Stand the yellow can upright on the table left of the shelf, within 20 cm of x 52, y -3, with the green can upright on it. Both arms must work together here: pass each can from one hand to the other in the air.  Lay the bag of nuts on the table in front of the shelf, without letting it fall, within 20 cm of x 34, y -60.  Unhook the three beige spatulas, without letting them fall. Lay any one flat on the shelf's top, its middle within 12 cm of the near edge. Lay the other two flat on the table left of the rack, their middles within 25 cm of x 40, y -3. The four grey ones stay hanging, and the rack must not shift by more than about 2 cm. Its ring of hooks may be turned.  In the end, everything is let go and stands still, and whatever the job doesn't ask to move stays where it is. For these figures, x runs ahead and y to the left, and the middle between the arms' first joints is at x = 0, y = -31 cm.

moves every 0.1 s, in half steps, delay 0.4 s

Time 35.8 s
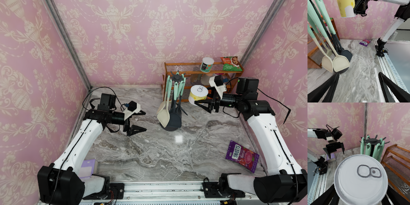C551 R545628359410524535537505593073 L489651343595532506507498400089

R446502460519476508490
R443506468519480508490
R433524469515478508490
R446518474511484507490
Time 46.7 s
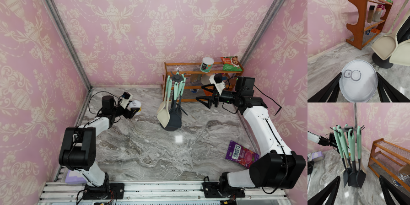C551 R556637378417528548551501586087 L469683393569535563568496427073

R550504565498522498500 L436502570512466499490
R550506565498522498500 L436494574516464500490
R553506566498524498500 L435488580518464500490
R562500581500528496500 L428494589520460502490
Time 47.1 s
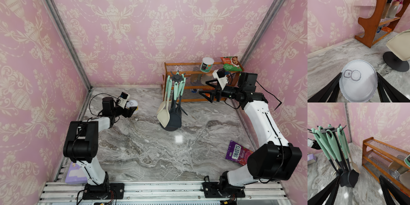C551 R562636387422529556559502581087 L463691400560538571578495437073

R552504564500524496500 L436490574518466502490
R552506564498524498500 L446498557516472502490
R557504570498524498500 L459506546516478500490
R566502583500526496500 L463514544518482500490
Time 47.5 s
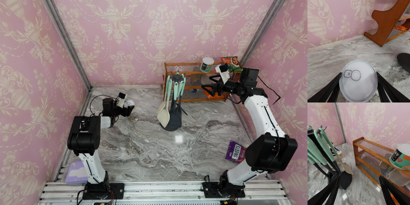C551 R568636397428530562566502575087 L456698407549539578586495448073

R555508566498522498500 L466506539518484500490
R551512556496522498500 L470490533516486500490
R545508549498520498500 L471492523510488499490
R547506549498520498500 L472494521508488501490
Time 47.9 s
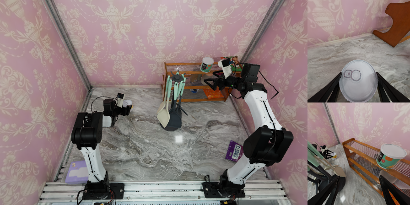C551 R575635407434530569573502569087 L452705412541540582590496457073

R546510545498518498500 L474496519508488501490
R540514540496518498500 L474496519506488501490
R537514534496516498500 L474498517506490501490
R531514527496514500500 L474498517506490501490
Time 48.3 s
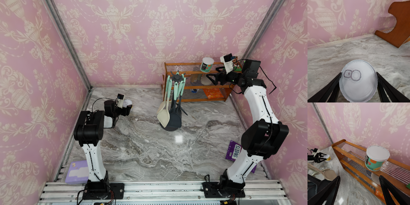C551 R580635415440530574578501563087 L451706414540536584591498458073

R530514525496512500500 L474500517506490501490
R528516521496510500500 L474500515504490500490
R526516517496510500500 L474506515504490500490
R523518510494508499500 L474512515504490500490
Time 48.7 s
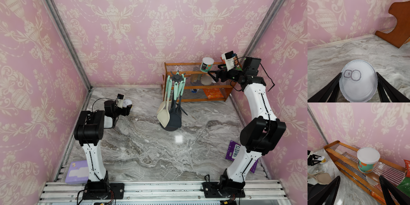C551 R583634420444530577581500559087 L451706415540535585591498458073

R519518508496508500500 L474514513502490500490
R519518508496506500500 L474514513502490500490
R519520508496506500500 L475514511500490500490
R515518508496506500500 L475514511498490500518
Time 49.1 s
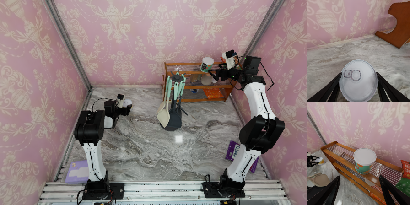C551 R585634422446530578582500557087 L451706415540534585591499458073

R509516507 L475514509498490500518
R504512504 L475514509498490500513
R500508502 L477514508498490500500
R500506500 L485512505496492500500
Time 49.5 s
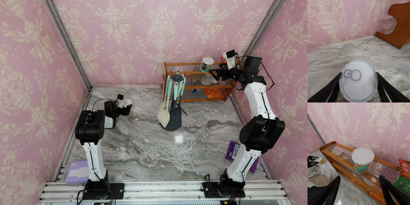C551 R586634422447531579583500556087 L451706415540533586591500458075

R500504500 L492506501
L494502501
L496504500
L496502500
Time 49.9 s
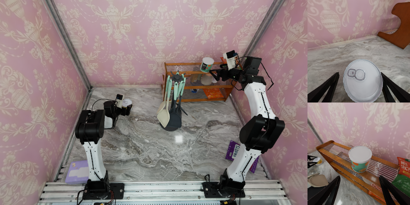C551 R587636423448532580584501554087 L449708416538532587592499460089

hold
hold
hold
R486508523 L496478481
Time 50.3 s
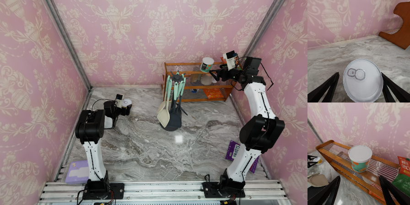C551 R587636423448532579584501554087 L448708417536533587592499462090

R473516547 L494452465500504500500
R465520567 L493426449
R464506555 L497426455504506500500
R470490535 L499428452504516500500
R480478522508500499500 L500444440500528500500
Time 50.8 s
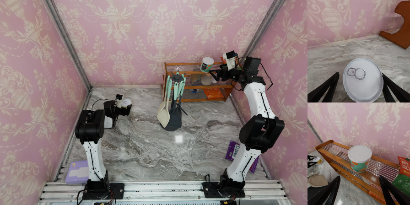C551 R587637424449532580584501554087 L448708416536534587593499463090

R484474522508502497500 L496450423496534502500
R484480518508500499500 L505458434498532500500
R482488516 L532458429498538500500
R482490514 L551464419496544500500
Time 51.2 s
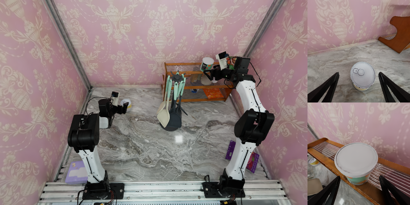C551 R583644433448534578584504554087 L444696411535532588593499463090

R482490516 L558462407496548500500
R480488516 L560454406498550500500
R482484514 L566456404498550500500
R483486510 L572464403496550500500
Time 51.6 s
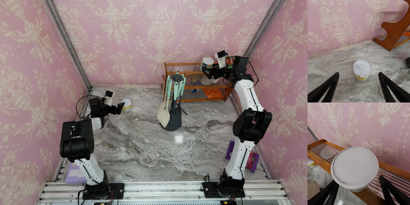C551 R582644435448533579584503554087 L441688404544532584589499454090

R487486509 L560478422496540498500
R487486505 L562476422498540498495
R487486505 L569472419498540498495
R487488505 L576462411500544498500
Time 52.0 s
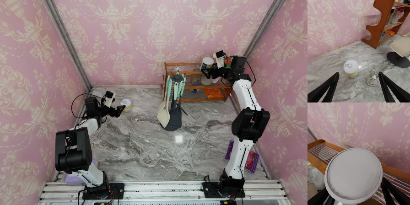C551 R581645437448533579584502554087 L446679394558532574579499438090

R487488505 L566462424502538498500
R488488503502500498493 L570462425502540496500
R490488501502500498493 L572460423502542496500
R494490499500500498486 L579452414502544496500
